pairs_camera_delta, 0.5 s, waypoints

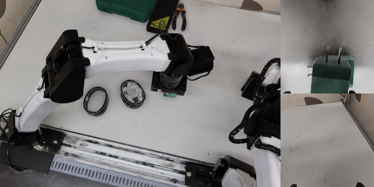R 368 -45 630, 39 -56 73, 90 39 -18, 59. L 87 -19 716, 0 25 97, 99 14 -4, 57. Camera 698, 0 -43 -90

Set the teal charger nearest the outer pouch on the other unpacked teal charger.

R: position x=+0 y=+0 z=+0 grip=+1 | L: position x=-46 y=-19 z=-46 rotation rx=+0.6 ry=+1.1 rz=-1.3 grip=+1
